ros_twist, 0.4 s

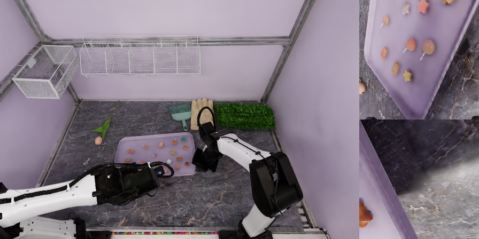R 259 -134 71, -6 36 -93, -39 -87 -31, 4. L 182 105 169, 61 4 -79, -73 -37 -57, 70. Camera -114 -61 857, 64 0 -77, 0 -100 -1

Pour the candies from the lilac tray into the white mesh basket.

right_twist: {linear: {x: 0.000, y: -0.001, z: -0.001}, angular: {x: -0.01, y: 0.00, z: 0.00}}
right_gripper: {position: 0.000}
left_twist: {linear: {x: 0.000, y: 0.000, z: 0.000}, angular: {x: 0.00, y: 0.00, z: 0.00}}
left_gripper: {position: 0.070}
